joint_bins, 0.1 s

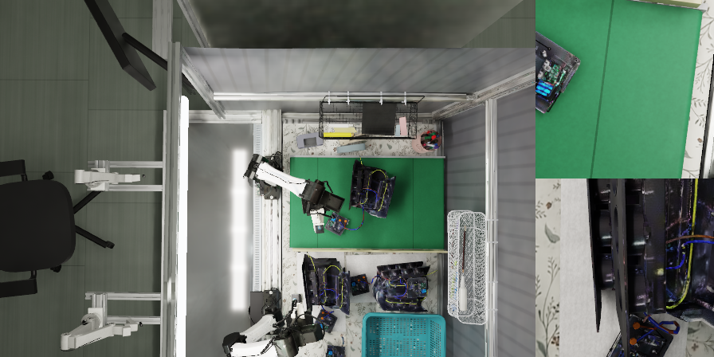R joints 16 52 74 -91 -11 -77, 132 -230 265, 27 29 -92, 95 7 30, 41. L joints -24 73 85 -90 22 57, 173 161 269, 3 -42 -91, -99 -11 1, 24. Camera 19 247 1993, -2 3 -100, 100 0 -2

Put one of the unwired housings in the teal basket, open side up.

120 133 123 132 118 119 117 128 128 128 128 128 128 66
